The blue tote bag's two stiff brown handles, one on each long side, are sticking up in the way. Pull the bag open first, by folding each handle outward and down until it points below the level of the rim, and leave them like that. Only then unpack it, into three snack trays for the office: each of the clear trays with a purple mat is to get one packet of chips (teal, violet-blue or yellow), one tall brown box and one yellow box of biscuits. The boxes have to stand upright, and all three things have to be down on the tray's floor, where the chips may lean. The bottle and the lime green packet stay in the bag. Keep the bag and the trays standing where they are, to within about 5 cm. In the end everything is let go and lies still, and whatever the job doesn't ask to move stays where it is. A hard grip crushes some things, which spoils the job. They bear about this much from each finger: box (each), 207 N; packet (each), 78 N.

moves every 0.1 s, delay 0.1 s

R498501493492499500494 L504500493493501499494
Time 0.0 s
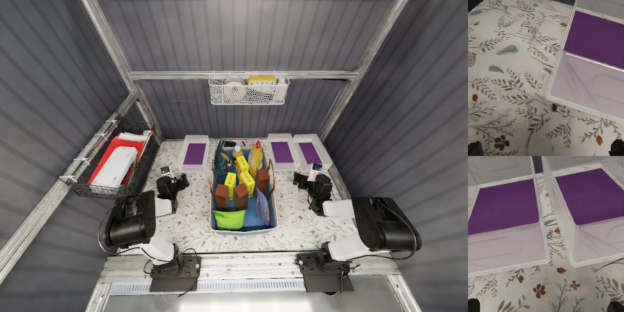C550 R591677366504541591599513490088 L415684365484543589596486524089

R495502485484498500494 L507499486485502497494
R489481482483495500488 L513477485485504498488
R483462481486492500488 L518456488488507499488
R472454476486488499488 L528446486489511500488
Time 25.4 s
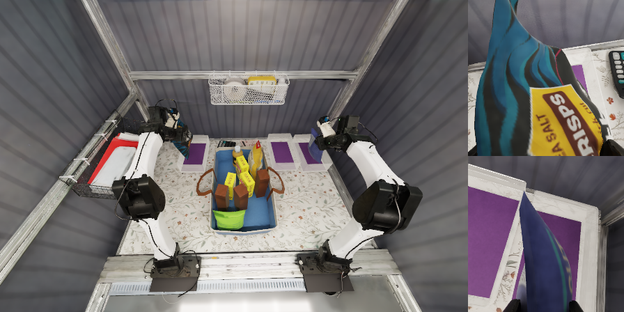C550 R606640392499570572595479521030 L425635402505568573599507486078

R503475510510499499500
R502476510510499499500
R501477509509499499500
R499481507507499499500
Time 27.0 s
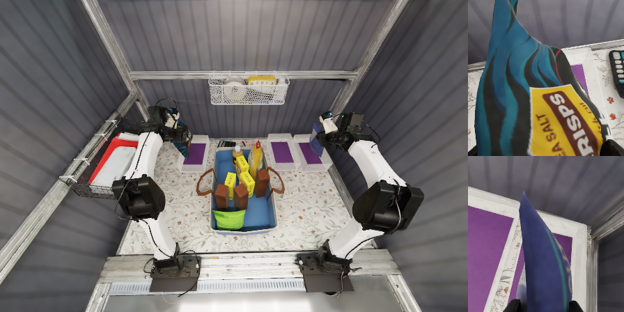C550 R607634395499563578595477520030 L425635402505568573599507486078

R500502499
R500503499
R500503499
R498506500498500500500 L501505501499502500500
R496510502497500500500 L503509502498504500500
R496511502497500500500 L503515504497505500500
R497511503496501500500 L504521506495505500500
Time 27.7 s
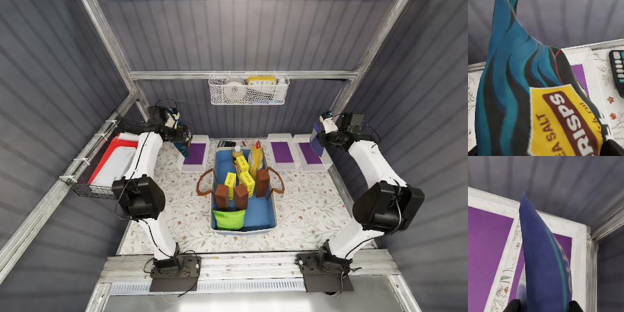C550 R607634395499563578595477520030 L425635402506568573599508486078

R500525507494501501500 L504537510492505499500
R501538511491502501500 L504551511489505498500
R497548513489501502500 L500557509488504498500
R494552512489501502500 L497553506489504498500
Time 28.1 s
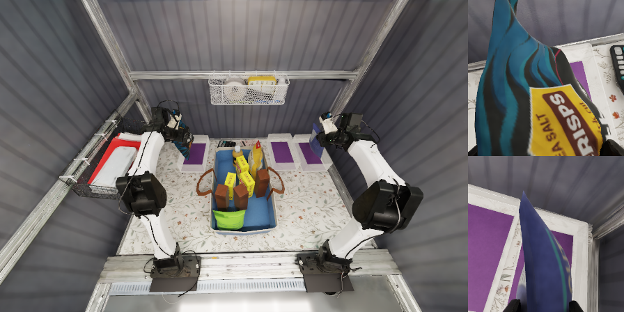C550 R607637396499565576595478520030 L425642405507571570598507482078

R492546509490501501500 L494542504492503498500
R492533506493501501500 L496529503494503498500
R494532504493501501500 L494526502495502498500
R495534504493501501500 L493527502495501498500
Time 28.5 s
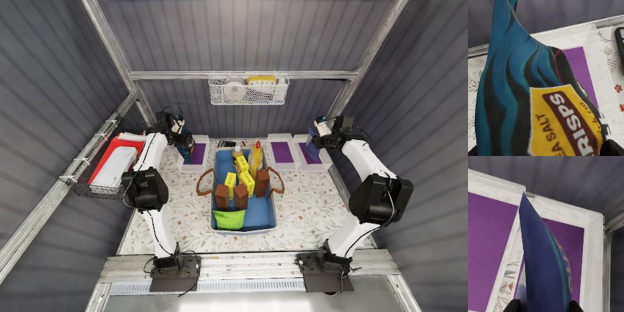C550 R605644398498569572596480522030 L425651406509575565598506480078

R495537504492501501500 L494528502495501498500
R494538503492501501500 L494528502495501498500
R494537503492501501500 L494527502495501498500
R496536503493501500500 L495526503495501498500
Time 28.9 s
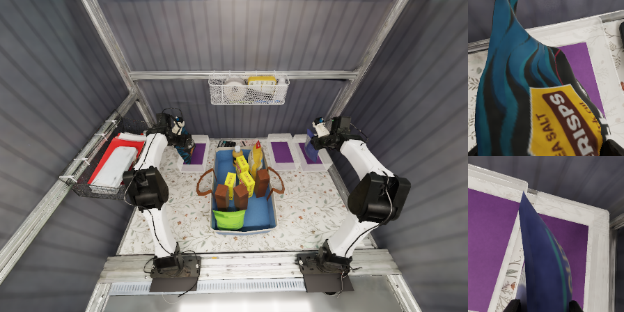C550 R605647398498571570596481522030 L424654406510577563598505479078

R497536503493501500500 L496525503495501499500
R498536504493501500500 L497525503496501498500
R497533504493501501500 L497522501496501498500
R497530503494501500500 L498520500496501498500
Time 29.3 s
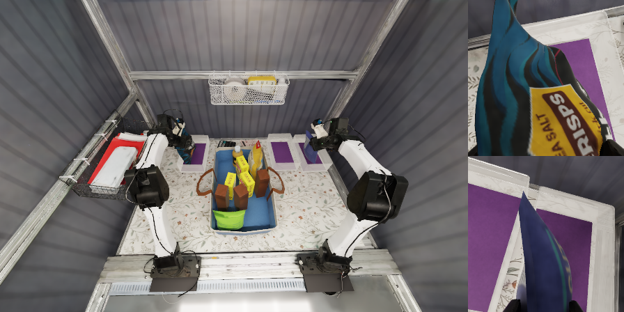C550 R605650398498573569596482523030 L423657407510578562598505479078

R497526503495501500500 L498519500496501498500
R497523502495501500500 L497518500496501498500
R497523502495501500500 L498518500497501498500
R497523502496501500500 L498517500497501498500
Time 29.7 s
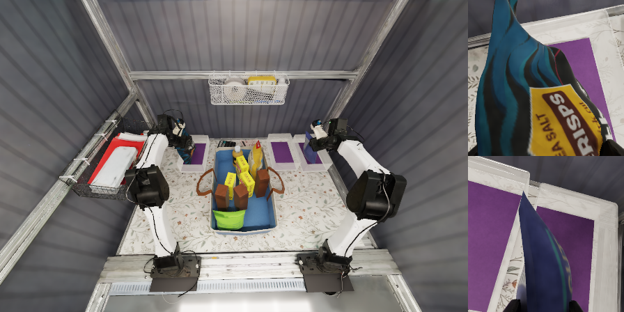C550 R605652399498573568596482523030 L423658407510578562598504479078

R498521502496501500500 L498515499497501499500
R499515501 L498512499
R500507500 L500507499
R499502500 L501503499
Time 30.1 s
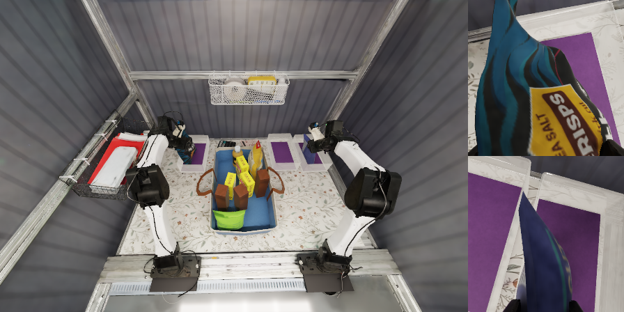C550 R604657399499576565596483522030 L423661408511579560598503478078

L501502499
L500502499
L500502499
hold
